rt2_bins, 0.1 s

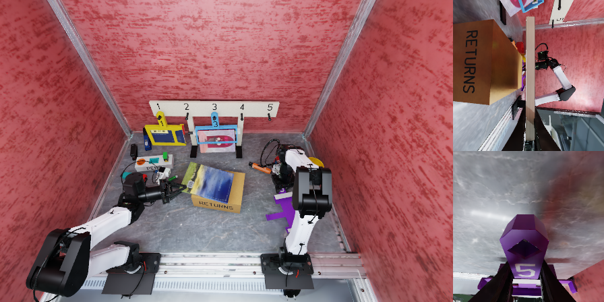R 306 -329 56, -17 -4 -98, 21 -98 1, 34. L 248 117 179, 31 -94 -16, 0 -17 99, 11. Camera -125 -63 881, 63 0 -77, 1 -100 0

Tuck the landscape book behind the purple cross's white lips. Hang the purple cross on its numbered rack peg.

0 128 129 133 128 127 114 255 131 123 135 135 105 127 255
